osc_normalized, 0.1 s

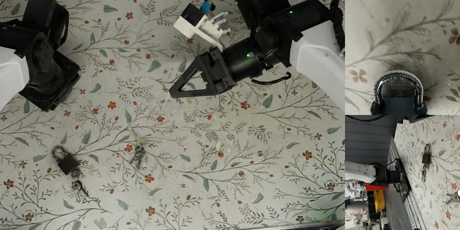R 300 -33 167, -29 90 -32, 23 -26 -94, 20. L 350 195 25, -3 1 -100, 77 -64 -3, 37. Camera 164 8 760, 16 -4 -99, -9 -100 3

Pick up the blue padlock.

[0.000, 0.000, 0.000, 0.000, 0.000, 0.000, 0.58, -0.001, 0.001, -0.004, 0.001, -0.001, 0.007, 1.00]
